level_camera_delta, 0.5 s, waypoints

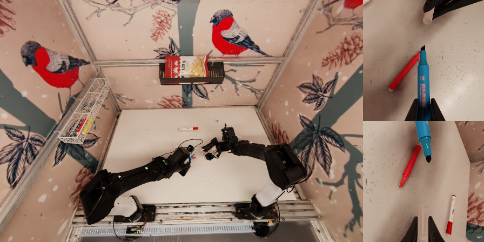R 129 806 443, -78 59 21, -37 -71 60, 14. L 12 785 339, 38 82 44, 75 1 -66, 14. Camera 881, -1 77 64, 100 1 0

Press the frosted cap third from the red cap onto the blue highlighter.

R463483481516482506486 L500500500500500500486
